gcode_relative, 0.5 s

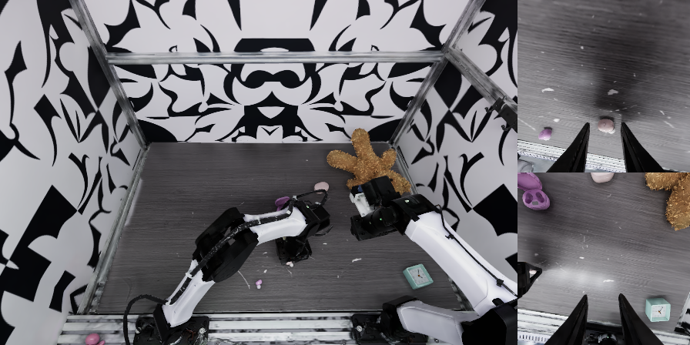R 240 -242 152, 28 4 -96, 22 -98 2, 41. L 197 -38 22, -12 7 -99, 17 -98 -9, 43. Camera -115 73 879, 62 -1 -78, -1 -100 1

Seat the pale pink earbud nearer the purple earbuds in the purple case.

T1 G91 G1 X0.0 Y0.0 Z0.0 A0.0 B0.0 C0.0 S39.9
T2 G91 G1 X0.2 Y0.2 Z0.2 A0.0 B0.0 C0.0 S43.6
